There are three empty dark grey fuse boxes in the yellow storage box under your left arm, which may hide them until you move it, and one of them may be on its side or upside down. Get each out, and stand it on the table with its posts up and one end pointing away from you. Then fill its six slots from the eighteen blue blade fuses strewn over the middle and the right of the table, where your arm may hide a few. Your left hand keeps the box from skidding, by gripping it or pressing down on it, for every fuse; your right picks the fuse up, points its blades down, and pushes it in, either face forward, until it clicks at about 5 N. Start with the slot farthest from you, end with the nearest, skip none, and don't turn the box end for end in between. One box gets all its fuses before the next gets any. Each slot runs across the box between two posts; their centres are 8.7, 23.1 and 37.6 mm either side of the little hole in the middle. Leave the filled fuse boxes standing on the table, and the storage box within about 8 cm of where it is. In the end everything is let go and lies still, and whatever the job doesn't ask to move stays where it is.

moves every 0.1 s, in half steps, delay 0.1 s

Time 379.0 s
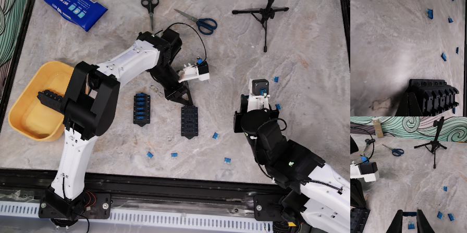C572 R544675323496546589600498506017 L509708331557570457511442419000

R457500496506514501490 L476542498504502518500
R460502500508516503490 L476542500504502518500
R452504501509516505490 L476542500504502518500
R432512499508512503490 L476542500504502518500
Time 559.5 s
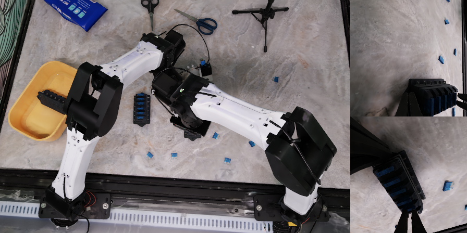C572 R511699309508600502591494458004 L511708330557569455507441419000

R531442473506462501500 L478540504506502516500
R529462473506454501500 L478540504506502516500
R530480475508448499500 L478540504506502516500
R528488479508444501500 L478540504506502516500
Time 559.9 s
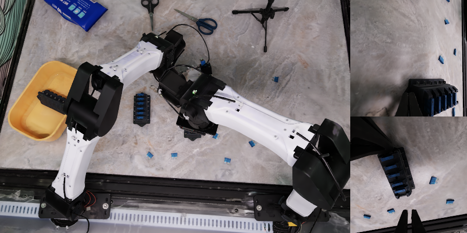C572 R515691306505600506596497473004 L511708330557569455507441419000

R521488486511442505508 L478540504506502516500
R517488492513442507508 L478540504506502516500
R514488497513442509512 L478540504506502516500
R514492499515440509508 L478540504506502516500
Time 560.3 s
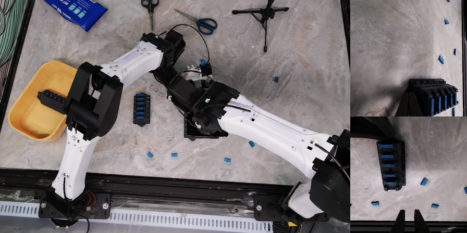C572 R519690304502599510600497500013 L511708330557569455507441419000

R514496501515440511512 L478540504506502516500
R515498505513442511508 L478540504506502516500
R511502507513442511510 L478540504506502516500
R507506505513440513507 L478540504506502516500
